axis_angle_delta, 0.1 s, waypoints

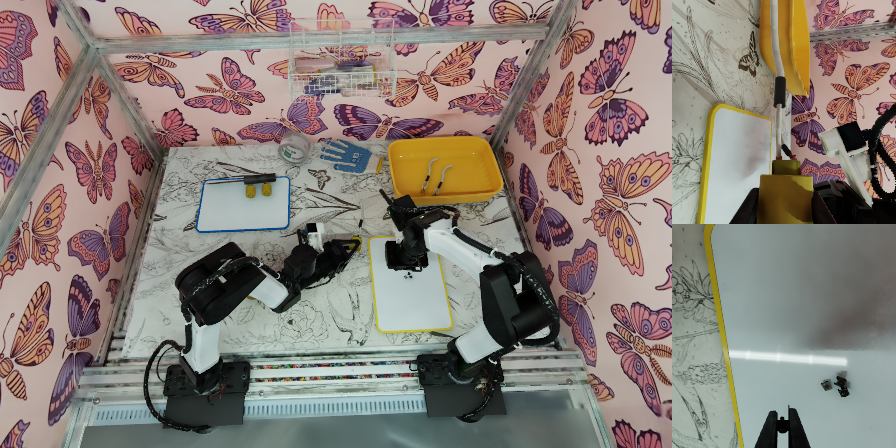R 254 -177 67, 8 14 -99, 0 -99 -14, 6. L 300 -66 97, 56 -81 -19, 2 -22 98, 31. Camera -150 -9 974, 51 -1 -86, -4 -100 -1

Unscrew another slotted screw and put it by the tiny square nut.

right position: -0.5 -1.2 -2.0; rotation: 0.19 -0.81 -0.55 4.7; gripper: 0.0
left position: 0.1 -0.1 0.0; rotation: 1.00 0.01 -0.03 0.3; gripper: 0.0
